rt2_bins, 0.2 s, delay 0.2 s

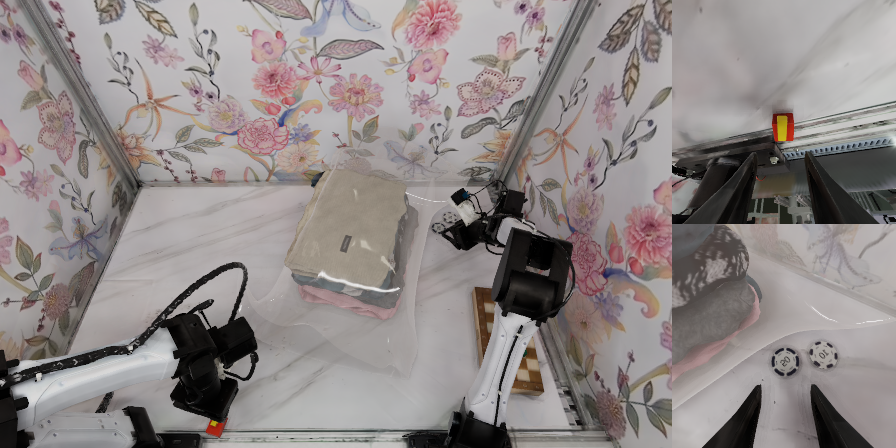R 536 -385 38, 60 43 -67, 57 -82 -1, 53. L 64 180 68, -20 7 -98, -28 -96 -1, 51. Camera -133 -67 876, 64 0 -77, 0 -100 -1

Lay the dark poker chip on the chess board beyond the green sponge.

0 128 128 128 128 128 128 112 128 128 128 128 128 128 123
